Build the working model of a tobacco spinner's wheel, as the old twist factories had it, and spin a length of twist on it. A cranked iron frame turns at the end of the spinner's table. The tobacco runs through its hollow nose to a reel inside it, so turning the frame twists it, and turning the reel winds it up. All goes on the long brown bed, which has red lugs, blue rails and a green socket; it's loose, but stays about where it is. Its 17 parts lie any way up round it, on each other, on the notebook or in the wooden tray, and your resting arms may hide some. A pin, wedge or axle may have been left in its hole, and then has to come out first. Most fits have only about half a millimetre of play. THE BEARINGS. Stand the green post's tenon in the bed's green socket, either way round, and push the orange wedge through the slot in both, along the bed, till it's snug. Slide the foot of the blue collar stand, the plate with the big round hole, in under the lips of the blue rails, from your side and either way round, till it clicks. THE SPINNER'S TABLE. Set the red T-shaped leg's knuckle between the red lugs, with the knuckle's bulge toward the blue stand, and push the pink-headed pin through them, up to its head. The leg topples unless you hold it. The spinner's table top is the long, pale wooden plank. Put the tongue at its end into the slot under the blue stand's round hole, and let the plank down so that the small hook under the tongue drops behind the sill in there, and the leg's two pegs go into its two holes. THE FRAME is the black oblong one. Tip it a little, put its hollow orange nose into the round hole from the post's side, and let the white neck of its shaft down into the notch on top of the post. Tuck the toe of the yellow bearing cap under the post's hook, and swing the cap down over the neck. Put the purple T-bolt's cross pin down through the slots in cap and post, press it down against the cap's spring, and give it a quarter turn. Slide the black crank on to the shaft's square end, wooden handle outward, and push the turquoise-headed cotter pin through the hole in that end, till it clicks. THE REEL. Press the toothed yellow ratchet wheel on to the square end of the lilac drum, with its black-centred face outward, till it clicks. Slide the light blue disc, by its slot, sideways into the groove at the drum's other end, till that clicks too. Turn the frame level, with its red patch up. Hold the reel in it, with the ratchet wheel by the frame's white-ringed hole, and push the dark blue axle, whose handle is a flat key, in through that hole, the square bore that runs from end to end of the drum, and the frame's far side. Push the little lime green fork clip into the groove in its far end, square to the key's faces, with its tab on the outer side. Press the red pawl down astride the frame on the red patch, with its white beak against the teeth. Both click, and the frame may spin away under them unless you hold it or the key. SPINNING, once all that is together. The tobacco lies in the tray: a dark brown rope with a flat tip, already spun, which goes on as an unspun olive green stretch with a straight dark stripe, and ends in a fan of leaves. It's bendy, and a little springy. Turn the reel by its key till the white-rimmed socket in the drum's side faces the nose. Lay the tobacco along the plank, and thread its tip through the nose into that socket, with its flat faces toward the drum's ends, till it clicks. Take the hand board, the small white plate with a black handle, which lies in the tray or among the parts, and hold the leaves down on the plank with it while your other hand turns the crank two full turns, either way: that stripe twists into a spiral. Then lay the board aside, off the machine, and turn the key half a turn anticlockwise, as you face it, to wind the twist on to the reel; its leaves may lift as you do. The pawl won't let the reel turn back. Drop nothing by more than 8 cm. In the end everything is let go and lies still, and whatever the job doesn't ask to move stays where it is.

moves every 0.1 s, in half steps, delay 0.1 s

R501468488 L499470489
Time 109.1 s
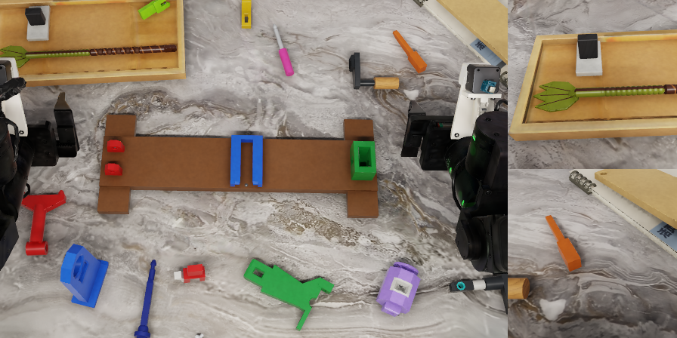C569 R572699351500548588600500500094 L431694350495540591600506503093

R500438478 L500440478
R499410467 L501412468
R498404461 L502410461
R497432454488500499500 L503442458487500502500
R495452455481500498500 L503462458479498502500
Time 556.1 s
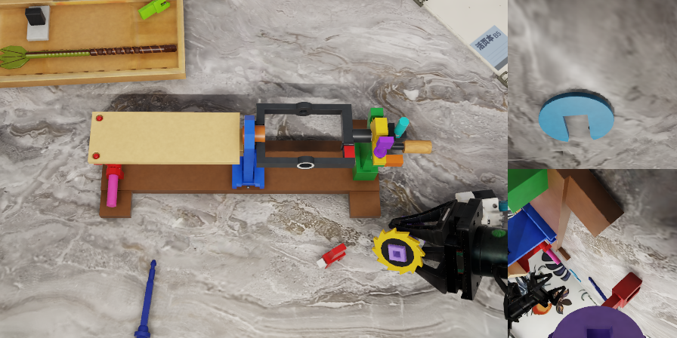C569 R548694302416548525521572434040 L398695303522597487563496578086

L522528464481490485500
L524504468487494489500
L521498467486494491500
L524496463486494489500
L524496463486494489500
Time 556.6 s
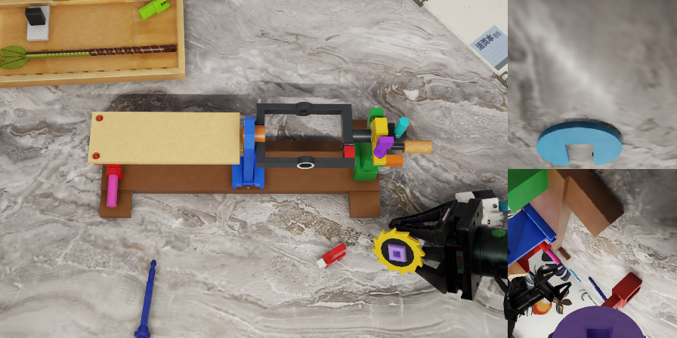C569 R548694302416548525521572434040 L398701303525596485559497580086

L522496464486496489500
L519492472486498491500
L514492479490500494500
L511494486494500496500
L505498493
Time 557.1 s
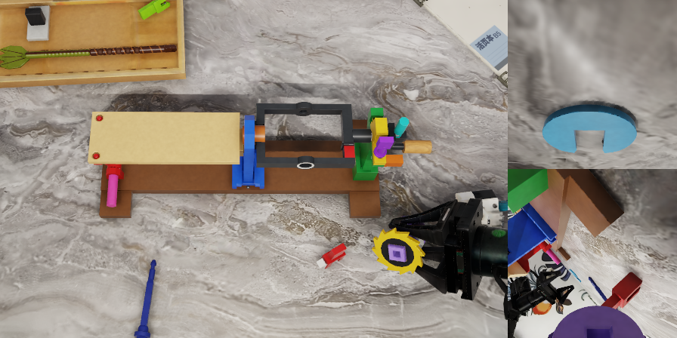C569 R548694302416548525521572434040 L400700298529593480557500582086

hold
hold
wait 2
L503510501
L506520499
L506526499
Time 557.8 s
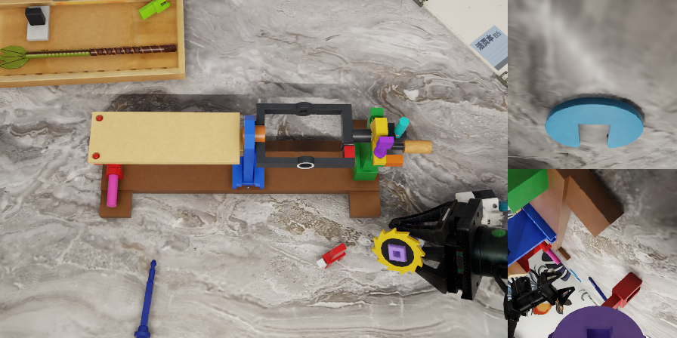C569 R548694302416548525521572434040 L401701297530593478557501582086

L503526505505498502500
L501526511506500504500
L498520514506500504500
L500520513506500504500
L499522512506500504500
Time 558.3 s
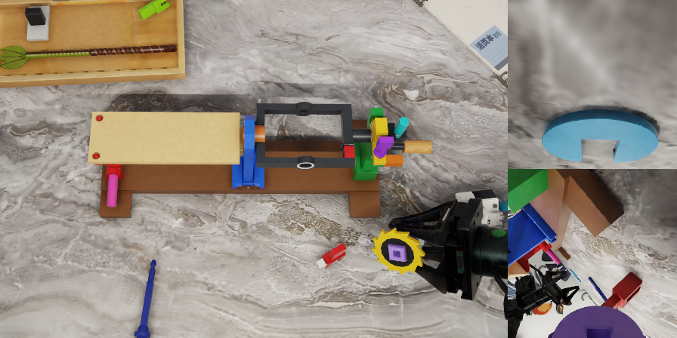C569 R548694302416548525521572434040 L402704296531593478557501582086

L502524508
L500520509
L497514513
L496510513
L497508513
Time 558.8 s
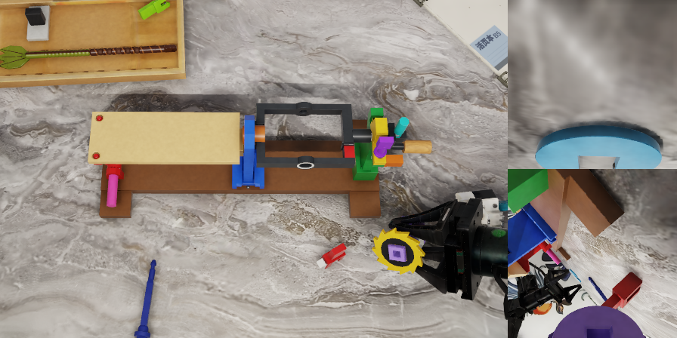C569 R548694302416548525521572434040 L403706295530593479556500583086

L498508510
L498508510
L497508508
L498506505
L501504502
